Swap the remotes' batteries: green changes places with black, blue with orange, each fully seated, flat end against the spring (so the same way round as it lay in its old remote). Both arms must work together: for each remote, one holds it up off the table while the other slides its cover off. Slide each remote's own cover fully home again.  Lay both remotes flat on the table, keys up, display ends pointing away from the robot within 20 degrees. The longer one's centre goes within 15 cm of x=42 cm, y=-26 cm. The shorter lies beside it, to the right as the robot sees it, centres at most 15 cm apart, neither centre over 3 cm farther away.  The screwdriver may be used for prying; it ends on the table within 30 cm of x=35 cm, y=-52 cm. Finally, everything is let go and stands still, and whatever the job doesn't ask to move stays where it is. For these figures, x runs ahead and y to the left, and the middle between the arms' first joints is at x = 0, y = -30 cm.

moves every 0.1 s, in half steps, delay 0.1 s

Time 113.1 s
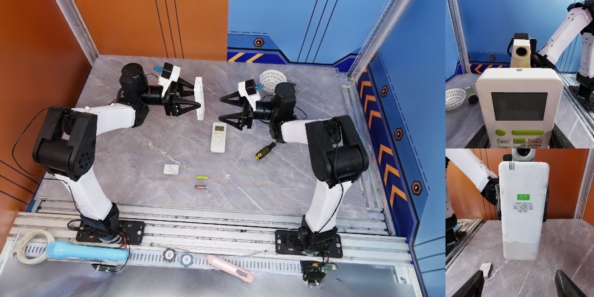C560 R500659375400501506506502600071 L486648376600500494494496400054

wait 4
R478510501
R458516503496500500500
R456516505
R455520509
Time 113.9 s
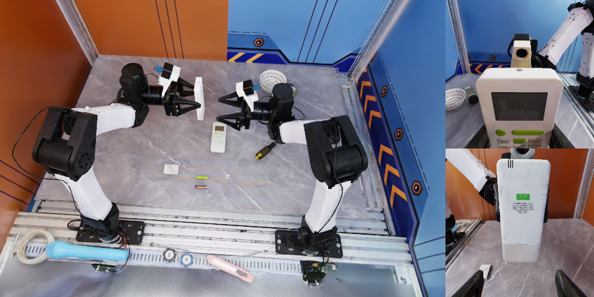C560 R497659374400501506506502600071 L486648376600500494494496400054

R463520517
R465516520498502498500
R465512518
R473508516
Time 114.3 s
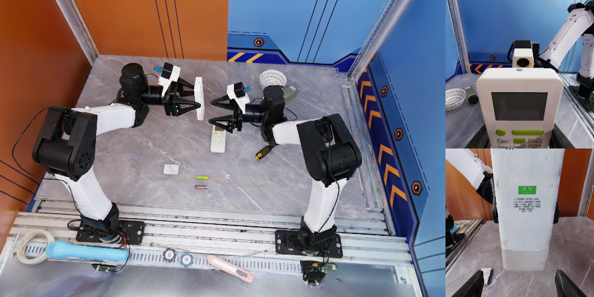C560 R492661374400502506506505600071 L486648376600500494494496400054

R477512516
R479516515
R475514516
R473512514
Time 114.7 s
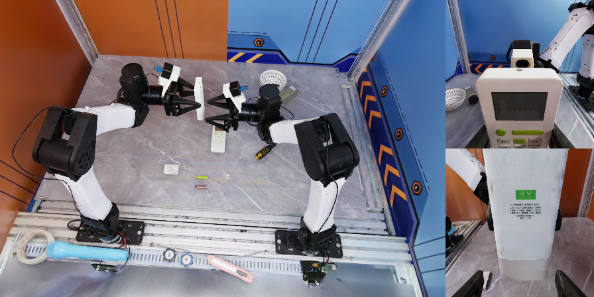C560 R489661374400502507507505600071 L486648376600500494494496400054

R475512512
R481512511
R487512513
R491512513
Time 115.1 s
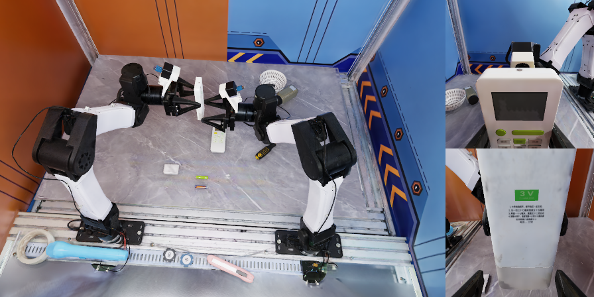C560 R487661374400503507507505600071 L486648376600500494494496400054

R491510513
R491510511
R491510511
R493510509
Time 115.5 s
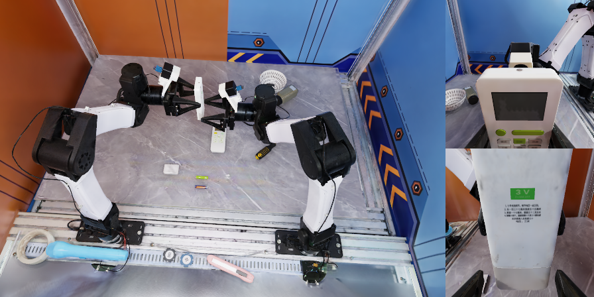C560 R487662376400503507507505600071 L486648376600500494494496400054

R496504504
R498500502
hold
hold
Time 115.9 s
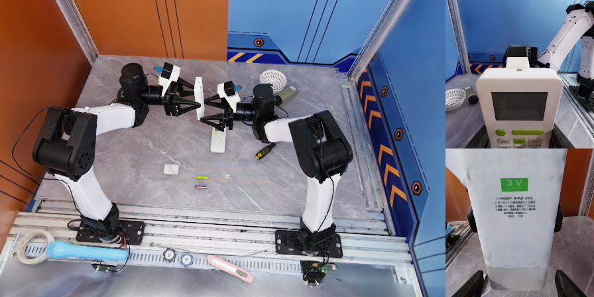C560 R486663376400503507507505600071 L486648376600500494494496400054

hold
hold
R498498498
R496496496502500502500
R496496496
R498498498
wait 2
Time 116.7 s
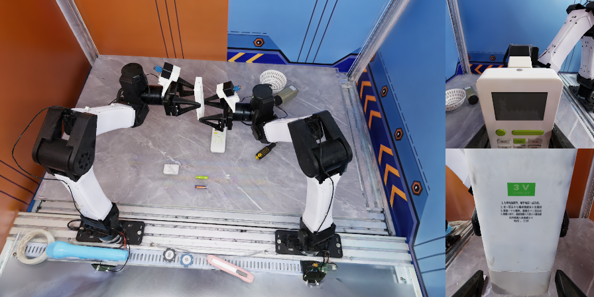C560 R485662376400502506506503600071 L486648376600500494494496400054

hold
hold
hold
hold
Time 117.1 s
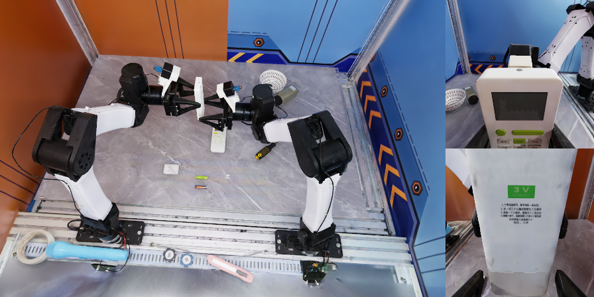C560 R485662376400502507507503600071 L486648376600500494494496400054

R502504498
R502504498498502500492
R502504498498500500492
R502504498498500500484
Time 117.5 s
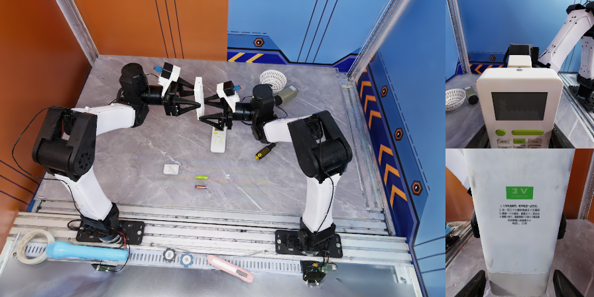C560 R485662376400502507507503600065 L486648376600500494494496400054

R502504498498500500484
R502504498498500500484
R500504498498500498484
R500504498498500498492
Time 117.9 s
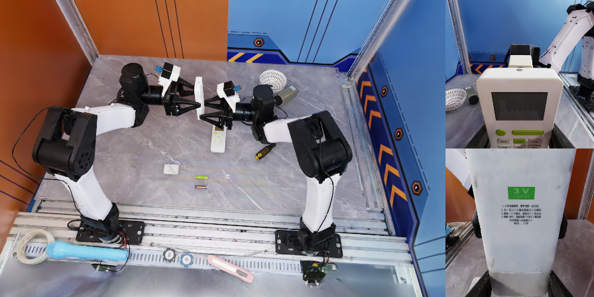C560 R485662376400501507507503600053 L486648376600500494494496400054

R500504498498500498492
R500504498498500498492
R500504498
R500504498
R500504498
R500504500
hold
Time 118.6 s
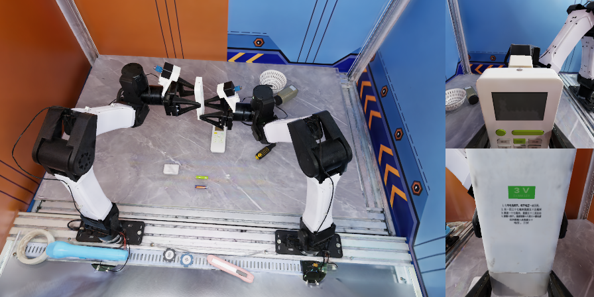C560 R485662376400501507507503600053 L486648376600500494494496400054

hold
R500514496492500497490
R500524494488498497490
R500522494490498497490
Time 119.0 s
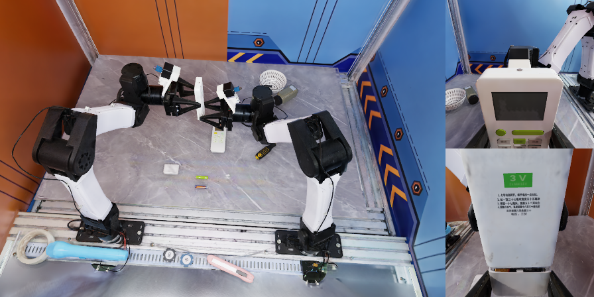C560 R486665375400504507508508599053 L486648376600500493493496400054

R498508496
R498512496496496498490
R498516494494496498490
R497522492492496497490
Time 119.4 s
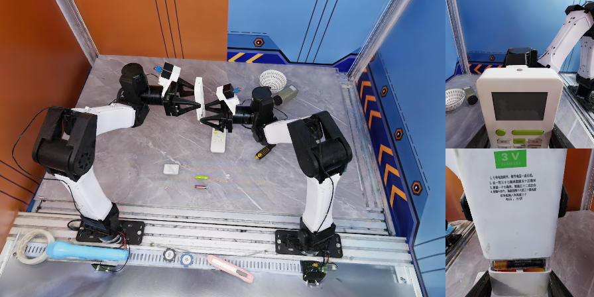C560 R486666375400505507508510599053 L486648376600500493493496400054

R497524492490496497490
R496520494494496498490
R496510496
R496504498
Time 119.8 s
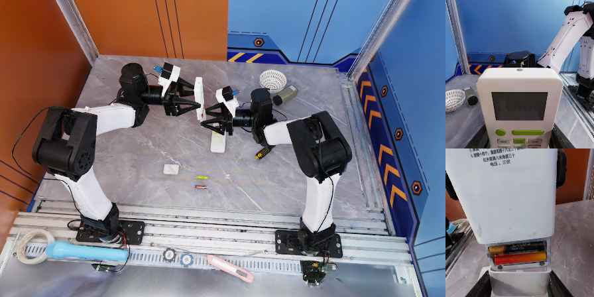C560 R486670374401509507508517598053 L486648376600500493493497400054

R496496498504496504490
R494494498506496504490
R496492498506496504490
R496492498506496504490
R496492500506496504490
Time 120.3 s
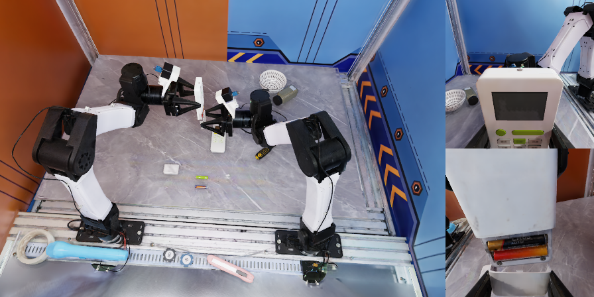C560 R486672374401509507508518598053 L486648376600500493493497400054

R496490500506496504490
R496488500506496504490
R498486500504498504490
R498488502
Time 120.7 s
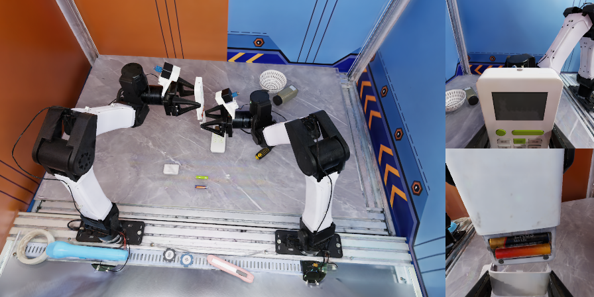C560 R486672373400508505507517598053 L486648376600500493493497400054

R498490504
R498494504
R498496504
hold
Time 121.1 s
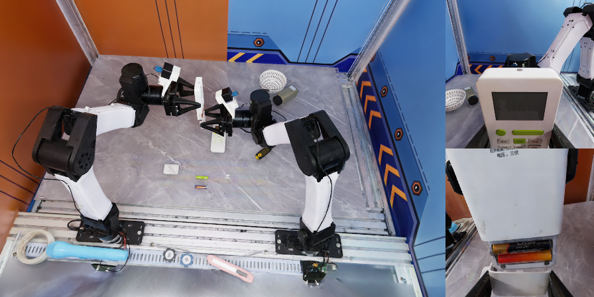C560 R486671374400507505506516599053 L486648376600500493493496400054

hold
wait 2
R502510506514502505490
R503518514527504512490
R532518502518512503490
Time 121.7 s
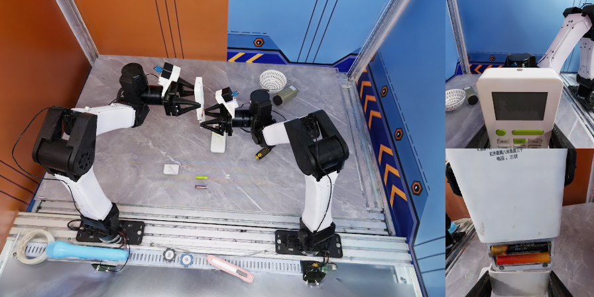C560 R485671374400506505506513599053 L486648376600500493493496400054

R561508486501520492490
R571492477495522488490
R581480478491526483490
R583494476482528477490
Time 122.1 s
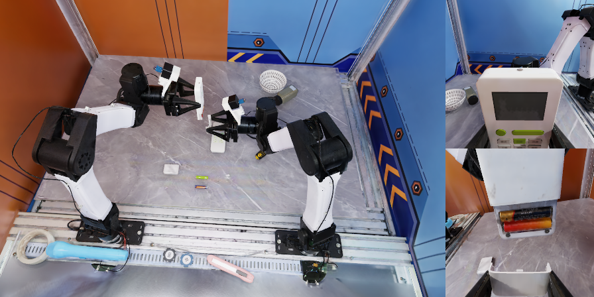C560 R492674372401508511512513598053 L486648376600500493493496400054

R566514475480522477490
R560532472472524474490
R560546466468528470490
R563556456462532467490
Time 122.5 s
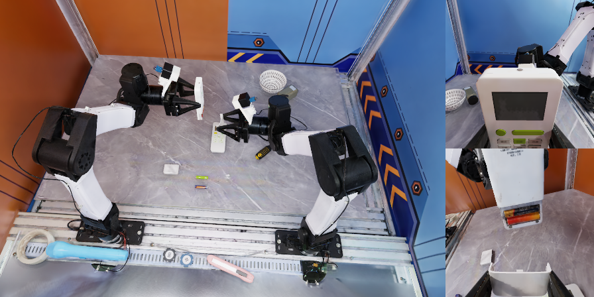C560 R501672369404518521525518595053 L486648376600500493493496400054

R563554456462534467490
R561558456462536465490
R561566456459536463490
R563568452457536463490
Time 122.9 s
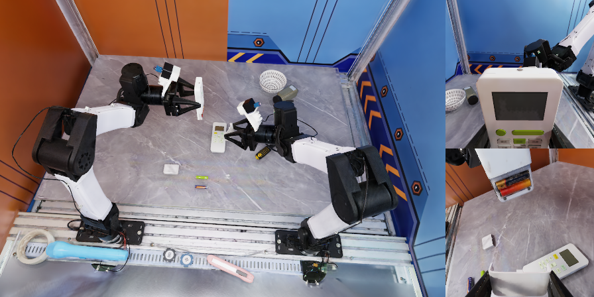C560 R509676363413538532544529585053 L486648376600500493493496400054

R563566450457536463490
R561568448455536463490
R556566446455536463490
R552564444455536463490
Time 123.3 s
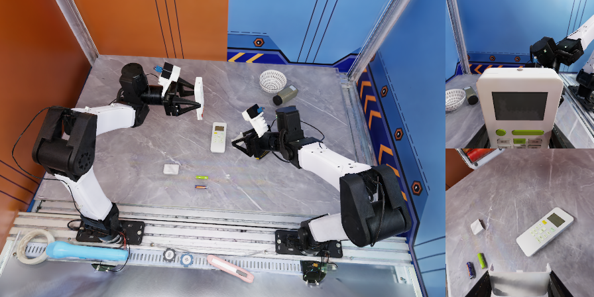C560 R516681359425555537560533573053 L486648376600500493493496400054

R550560444457536463490
R546554447458536465490
R545546451460536465490
R543538457462538465490
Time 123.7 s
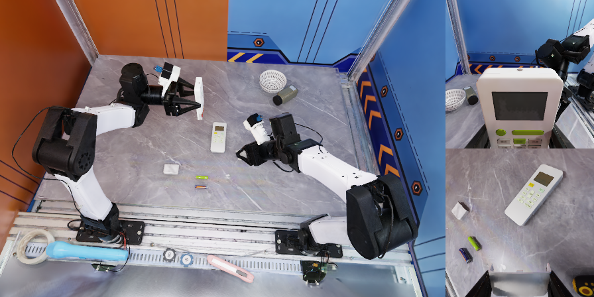C560 R521690350443575533578535553053 L486648376600500493493496400054

R539528461466538464490
R537524461466538464490
R537528459464538464490
R537532459462540465490
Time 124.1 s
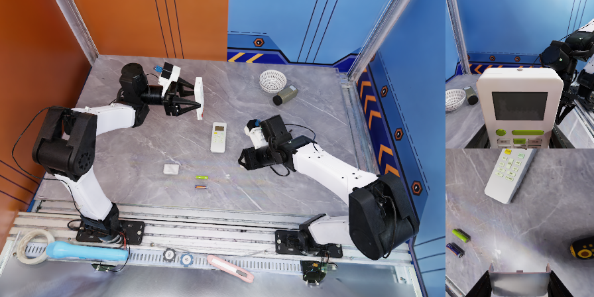C560 R523693346458586529588530537053 L486648376600500493493496400054

R537534457461540463490
R535532456461538463490
R535530454463538462490
R537530453463538462490
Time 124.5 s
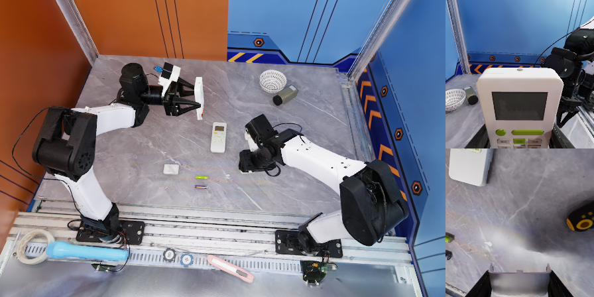C560 R524697341478596517597520515053 L486648376600500493493496400054

R539530453463536462490
R535522462472528470490
R534520468480520475490
R532518472485514481490
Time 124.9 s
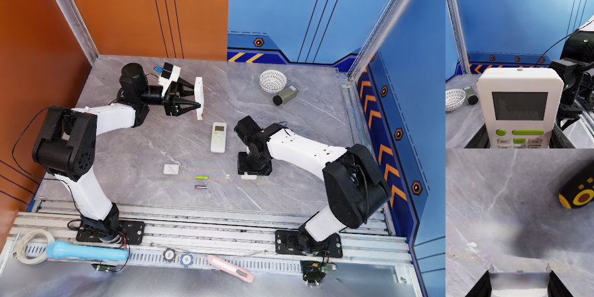C560 R525701338490599507600510501053 L486648376600500493493496400054

R526520476487510485490
R525520478489508485490
R523518478491506487490
R523520478491506487490
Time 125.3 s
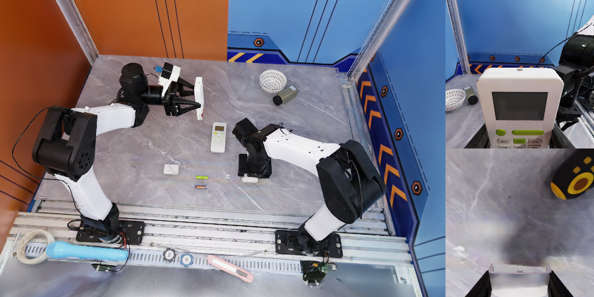C560 R526704337494600503600506495053 L486648376600500493493496400054

R523520480491504487490
R523516480491504489490
R523510482493502488490
R523506482495500490490
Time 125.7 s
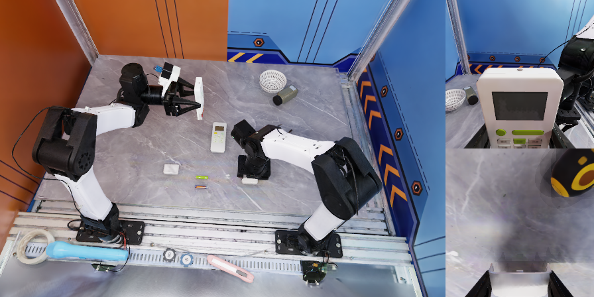C560 R526706336496600501600504493053 L486648376600500493493496400054

R523506482495500490490
R523506482495500490490
R521506483495500490490
R519506483493500492490
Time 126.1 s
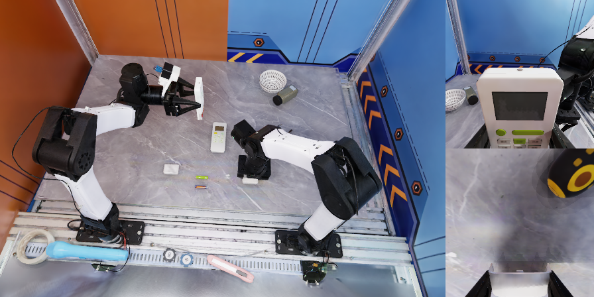C560 R527706336497600501600503493053 L486648376600500493493496400054

R515504485496500494490
R509502489
R504500496
hold
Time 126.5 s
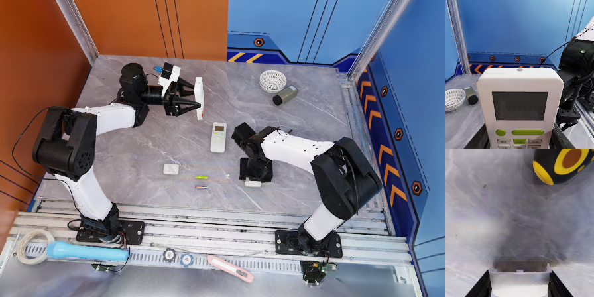C560 R529707334501600499600499493053 L486648376600500493493496400054

R498496502
R498496502
R498496502
R498496502
R498496502
hold
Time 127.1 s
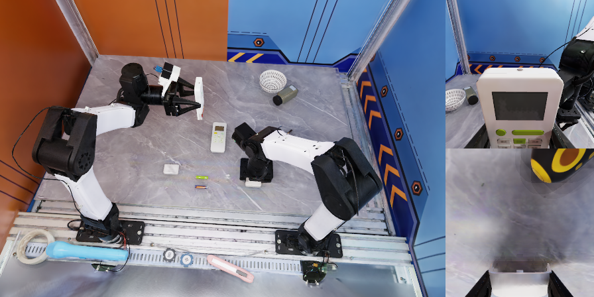C560 R529706334501600499600499493053 L486648376600500493493496400054

hold
R498506500
R498512502
R498518500
R498522502
R498526502
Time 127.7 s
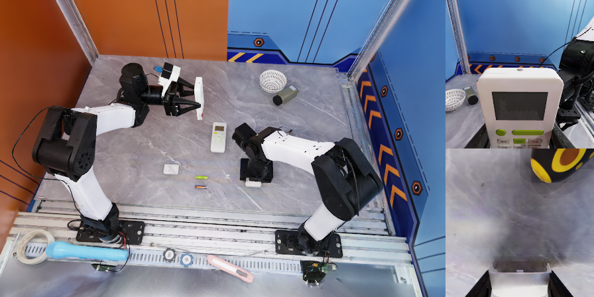C560 R529707334500600499600500493053 L486648376600500493493496400054

R496528504
R498532502
R498534502
R500500500
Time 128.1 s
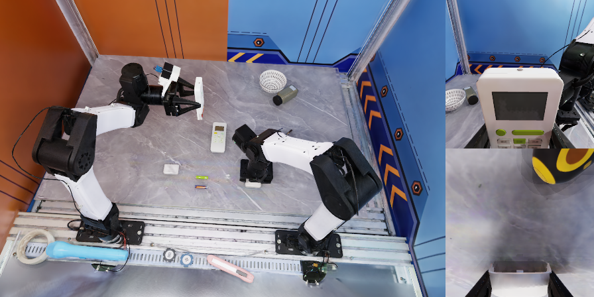C560 R529708334500600500600500493053 L486648376600500493493496400054

R500500500500500500490
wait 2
R498502502500500500517
R498502502500500500517
R498502502500500500512
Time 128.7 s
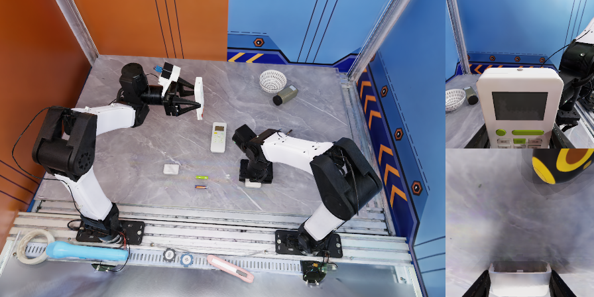C560 R529708334500600500600500493063 L486648376600500493493496400054

hold
hold
hold
hold
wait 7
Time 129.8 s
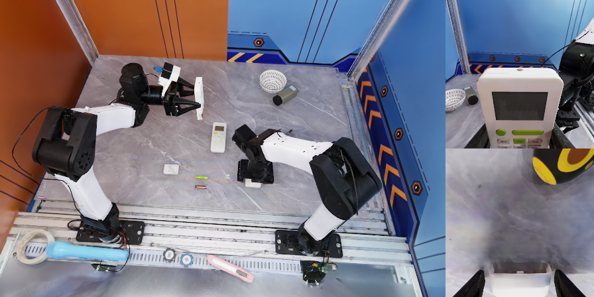C560 R529709334500600500600500493069 L486648376600500493493496400054

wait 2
R497468508509494507500
R495436514515488513500
R494430524523478520500
R492434529530472526500
R492456529530468528500
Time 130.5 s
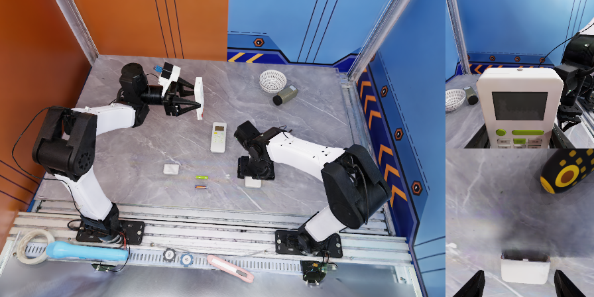C560 R528702337494600508600506499069 L486648376600500493493496400054

R492474527528466528500
R490482527530464528500
R484480531532462532500
R480474533536462534500
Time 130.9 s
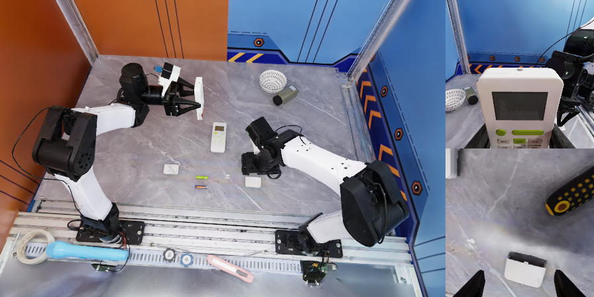C560 R529698340481596519598517513069 L486648376600500493493496400054

R474470536538460535500
R471466538540460535500
R467464540543460537500
R465460540543460537500
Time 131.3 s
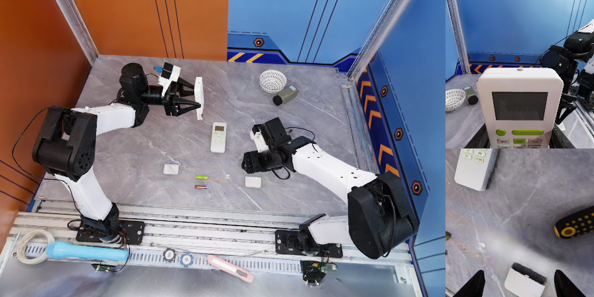C560 R528696345465589528591527530069 L486648376600500493493496400054

R461456541545458537500
R457450541545458537500
R455448541547458539500
R453448539545458539500
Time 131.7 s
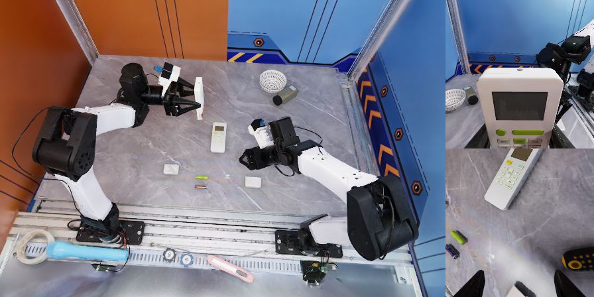C560 R524693350447578535581533548069 L486648376600500493493496400054

R450450537545458537500
R446446538545458537495
R444442536547458539495
R444438536547460539500
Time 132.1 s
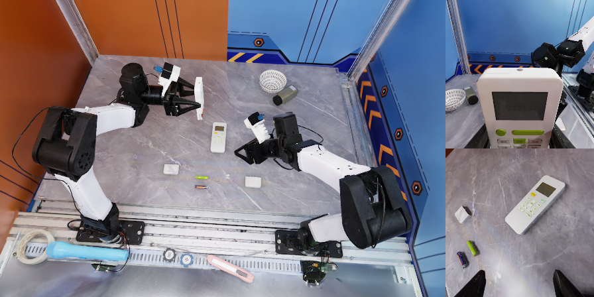C560 R518689356431563536567536565066 L486648376600500493493496400054

R444432538549460539500
R447426540551460539500
R447420542553460541500
R445410546555460540500
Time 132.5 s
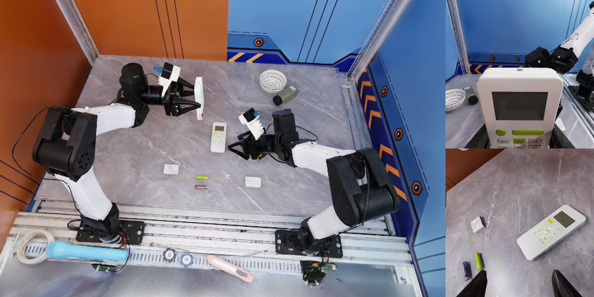C560 R511686361418547531550535579065 L486648376600500493493496400054

R445406544555460540500
R443402540555460540495
R440404534555460540495
R436404530553460541500
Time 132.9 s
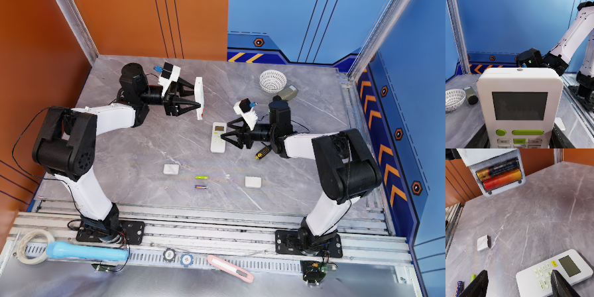C560 R503679370407527525532526591061 L486648376600500493493496400054

R430402527551460539500
R441416514542468531500
R458430501532478522500
R475448492523486514500
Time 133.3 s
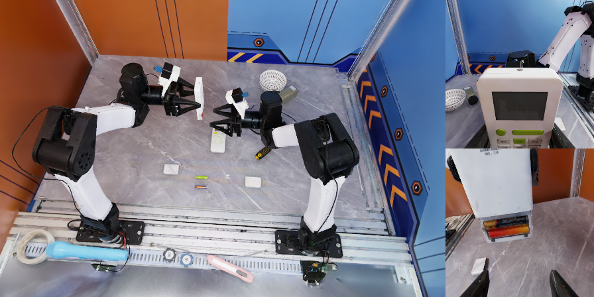C560 R493671376401509514515513598060 L486648376600500493493496400054

R481460493517490511500
R482470497515492509500
R482476499513492507500
R482478499513492507500
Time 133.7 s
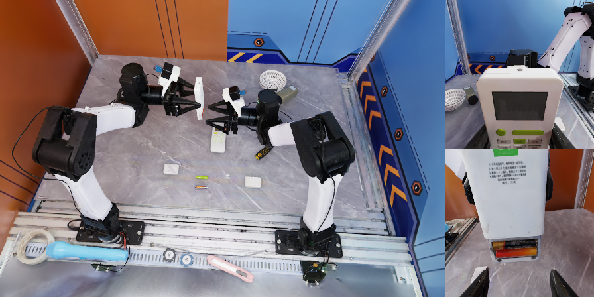C560 R490668376401504511511509599060 L486648376600500493493496400054

R488478499512494505500
R494480498510496505500
R498482496508496503500
R500482498508496503500
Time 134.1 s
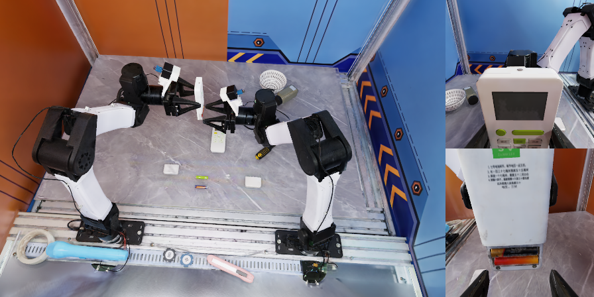C560 R488667376400503509509508599060 L486648376600500493493496400054

R500482498508496503500
R500482498508496503500
R500484498508496503500
R500490498506498504500
R502494500
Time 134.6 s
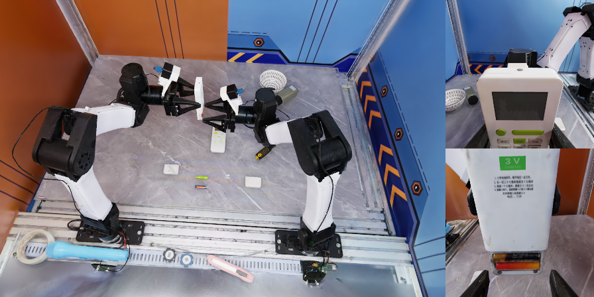C560 R488665376400502508508505600060 L486648376600500493493496400054

hold
hold
R500504500
R500504500
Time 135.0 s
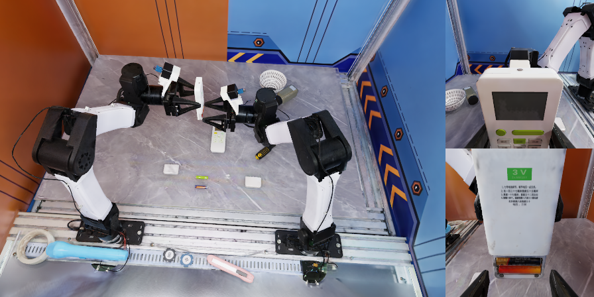C560 R488664376400501507507503600060 L486648376600500493493496400054

R500504500
hold
R500504500
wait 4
R498500500
R496500500
R496500500
hold
R496500500500500500492
R496500500500500500492
R496500500500500500495
hold
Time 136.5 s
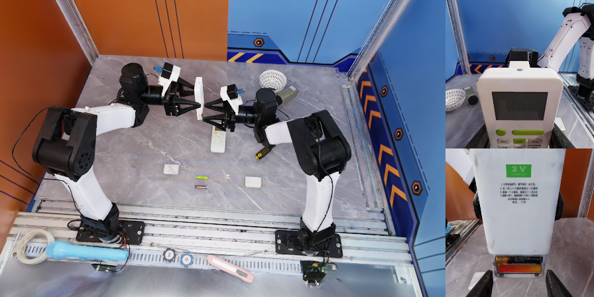C560 R488665375400501507507504600052 L486648376600500493493496400054

hold
hold
R500498502500500500492
R500498502500500500492
hold
